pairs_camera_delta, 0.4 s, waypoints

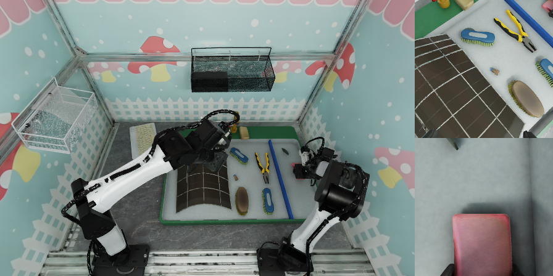R 457 165 983, -1 15 99, 100 1 1, 43. L 31 62 701, 40 12 91, 76 51 -40, 64. Camera 878, 2 -64 -77

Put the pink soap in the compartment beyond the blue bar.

R: position x=+0 y=-4 z=+3 rotation rx=+3.2 ry=-0.4 rz=-1.3 grip=-11 | L: rotation rx=-0.1 ry=-0.1 rz=+0.1 grip=-1
